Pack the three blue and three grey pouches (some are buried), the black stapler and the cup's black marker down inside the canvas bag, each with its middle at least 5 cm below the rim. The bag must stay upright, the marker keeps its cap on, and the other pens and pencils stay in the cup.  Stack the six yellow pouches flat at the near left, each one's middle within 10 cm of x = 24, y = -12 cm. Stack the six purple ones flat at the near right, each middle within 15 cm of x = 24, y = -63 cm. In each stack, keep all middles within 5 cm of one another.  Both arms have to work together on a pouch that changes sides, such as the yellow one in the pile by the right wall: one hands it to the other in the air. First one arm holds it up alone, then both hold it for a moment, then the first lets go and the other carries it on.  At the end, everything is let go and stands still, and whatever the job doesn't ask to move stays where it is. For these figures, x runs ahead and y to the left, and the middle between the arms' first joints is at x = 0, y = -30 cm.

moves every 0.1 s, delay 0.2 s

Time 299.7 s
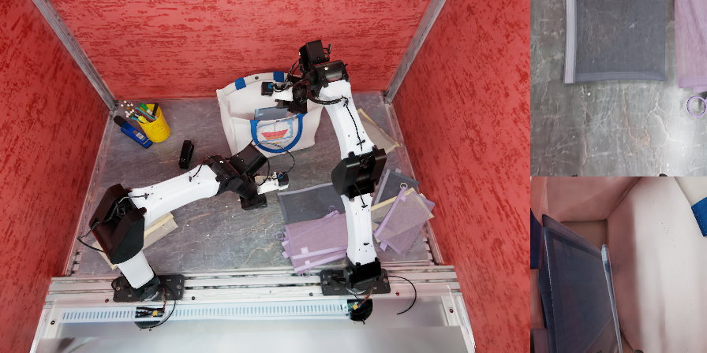C563 R509674403443577530497462592018 L499707336541591508519500402045

R497508502
R498506502
hold
R502477496505500502500
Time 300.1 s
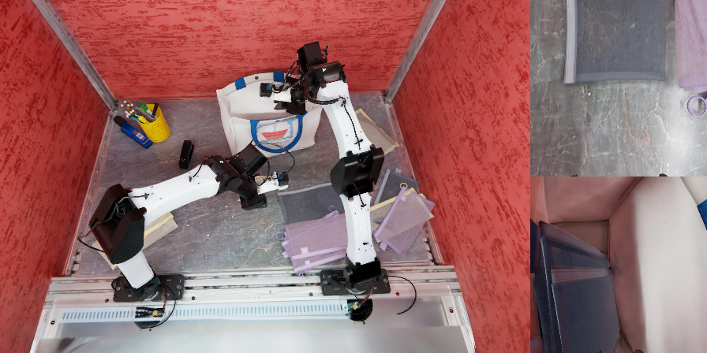C563 R508676404443577529497463593018 L499707336541591508519500402045

R504457490509500504500
R507442480512500505500
R511428471515501506500
R512428460516500505500
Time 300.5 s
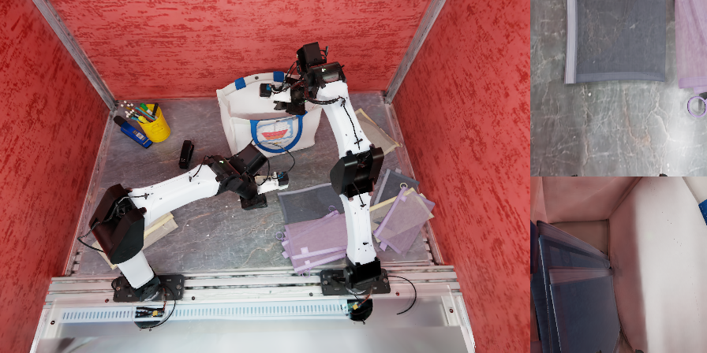C563 R508675403443577529497462593018 L499707336541591508519500402045

R513436455516500505500
R513447453516501505500
R513453456517503506500
R524479465505515506540
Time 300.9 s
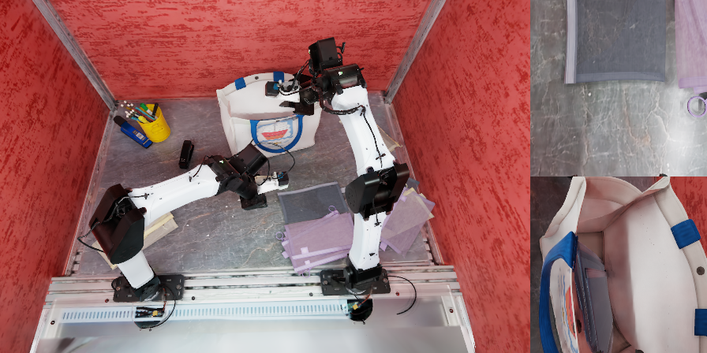C563 R513657388441570539499451587018 L499707336541591508519500402045

R535503472493527507540
R542526477484535507540
R546538478480538508535
R548538478481540508525
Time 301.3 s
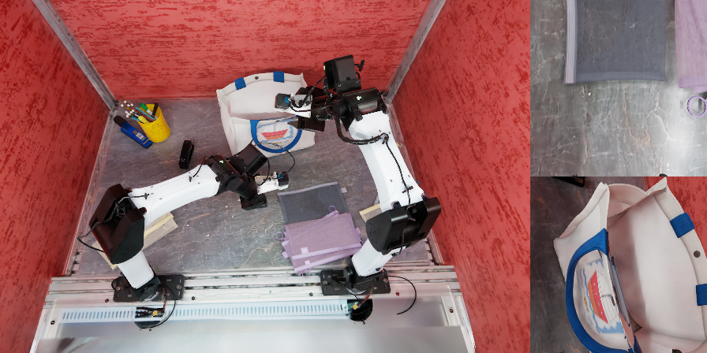C563 R520658376445570546517456588066 L499707336541591508519500402045

R547534476483541509508
R545533475485541509500
R544535475485541509500
R544538475486541508500
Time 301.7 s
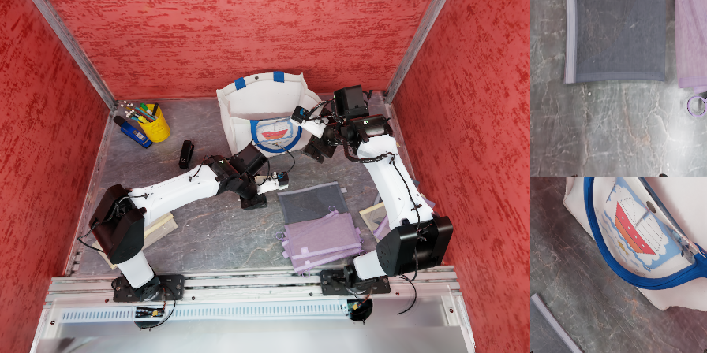C563 R533673368458578546549477584091 L499707336541591508519500402045

R543540476486541508500
R542542475486541508500
R541542476487541508500
R538542474487538506500
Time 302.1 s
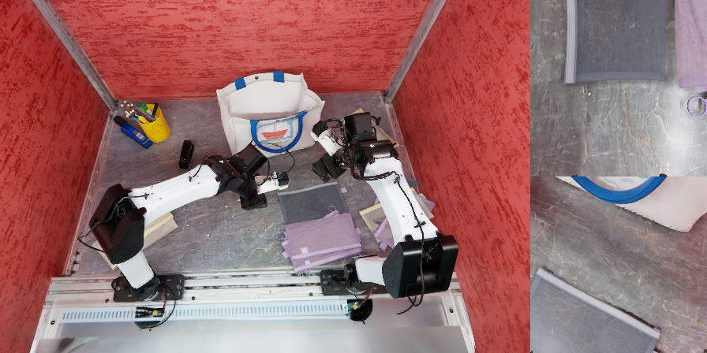C563 R547691357472586542582499557091 L499707336541591508519500402045

R535542473488535505500
R524525483493524503500
R514509493499514501500
R506495502503506500500
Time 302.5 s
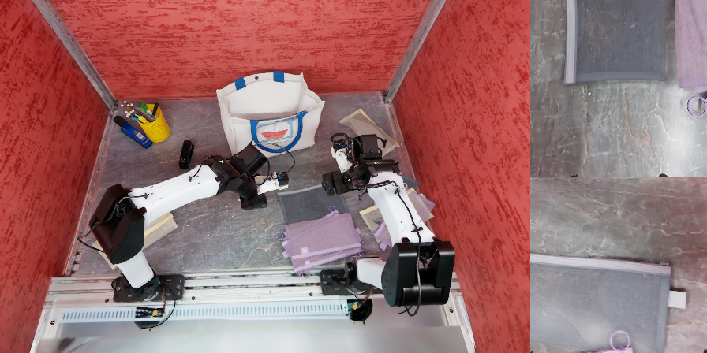C563 R557705349481592534596510528091 L499707336541591508519500402045

R505494502504503499500
R504494501503502499500
R504494501503501499500
R504495500503501499500
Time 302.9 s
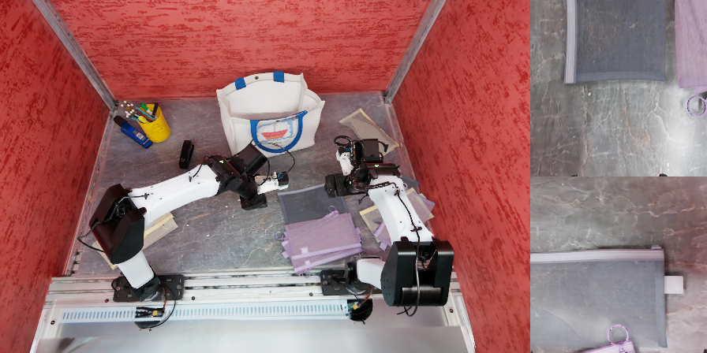C563 R558707348483592534597511520091 L499707336541591508519500402045

R503498500
hold
R500502499
hold
